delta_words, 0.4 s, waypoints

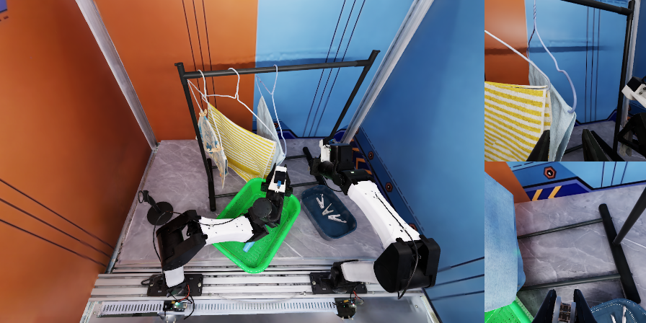R 295 646 530, -17 63 76, 98 21 5, 18. L 129 546 430, 23 -27 94, 97 1 -23, 32. Camera 877, 0 77 64, 100 0 0

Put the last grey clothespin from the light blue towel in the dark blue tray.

R right 26 down 61 near 30 tipnear 13 ccw 1 tipright 6 close 14 L left 23 down 2 near 53 tipaway 1 ccw 2 tipright 2 open 1
